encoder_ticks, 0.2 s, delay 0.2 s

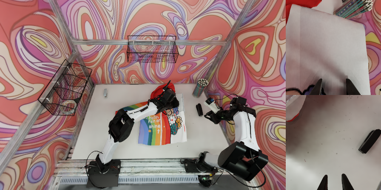R joints -31 74 66 -67 -31 -62, 261 -362 198, 46 33 -82, 57 -82 -2, 19. L joints -52 124 103 -13 5 -56, 374 -186 180, 45 -69 -56, -16 -68 72, 30. Camera -126 66 878, 64 -1 -77, -1 -100 0
1699,2884,2799,1284,1692,1346,19,1452,3457,3219,1896,2101,1405,30

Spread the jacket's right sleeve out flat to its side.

1699,2884,2799,1284,1692,1346,20,1453,3457,3211,1897,2094,1407,26
